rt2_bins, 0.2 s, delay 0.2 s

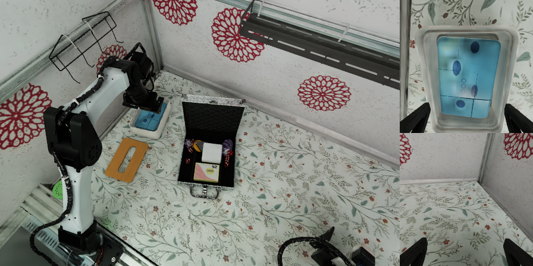R 358 -346 116, 92 -32 -22, -31 -95 7, 93. L 474 420 93, 15 5 -99, 25 -97 -1, 92. Camera 154 -3 764, 42 24 -87, 49 -87 -1

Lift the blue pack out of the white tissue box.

0 128 128 128 128 128 128 0 128 128 120 128 127 128 1
